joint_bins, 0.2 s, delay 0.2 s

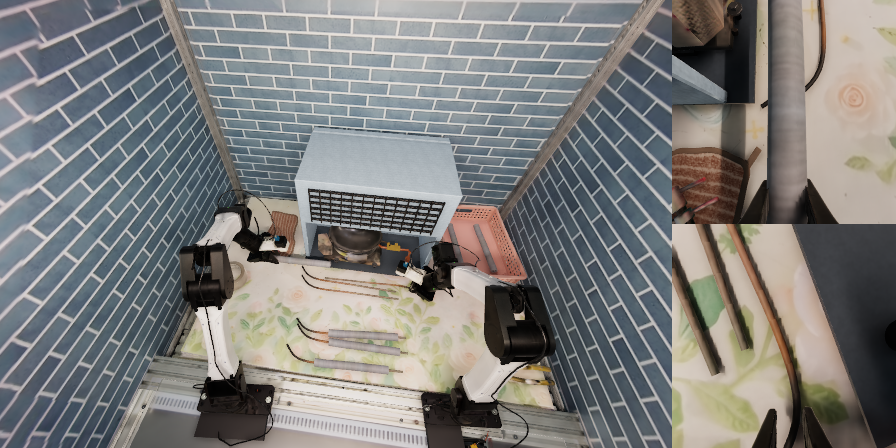R joints 4 102 56 -26 -19 -58, 354 -227 31, 25 35 -90, 89 -44 8, 18. L joints 7 126 103 -72 35 106, 412 261 94, -1 -58 -82, -99 10 -5, 21. Camera -92 29 906, 64 3 -77, 4 -100 0

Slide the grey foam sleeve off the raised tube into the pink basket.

148 125 126 140 146 138 146 125 127 126 130 128 124 38
